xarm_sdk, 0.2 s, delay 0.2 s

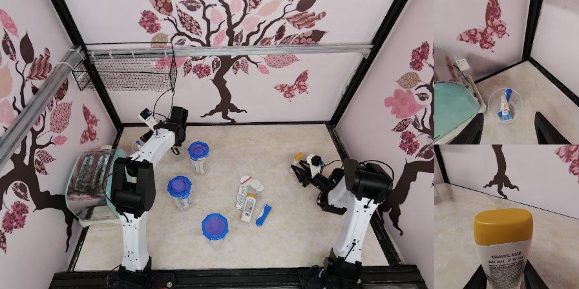R 439 -297 56, 80 59 -9, 60 -80 3, 39. L 507 337 201, 45 79 -41, 87 -50 -2, 59. Camera -124 55 875, 64 0 -77, -2 -100 -1
right.set_servo_cartesian([439.2, -296.6, 56.0, 159.8, -84.6, 56.7])
right.set_gripper_position(365)
left.set_servo_cartesian([507.4, 336.6, 200.8, -176.9, -65.5, 57.1])
left.set_gripper_position(545)

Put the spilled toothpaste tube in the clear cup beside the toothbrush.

right.set_servo_cartesian([439.5, -296.7, 55.9, 157.4, -84.7, 59.1])
right.set_gripper_position(303)
left.set_servo_cartesian([507.4, 336.6, 200.7, -176.5, -65.5, 56.8])
left.set_gripper_position(555)
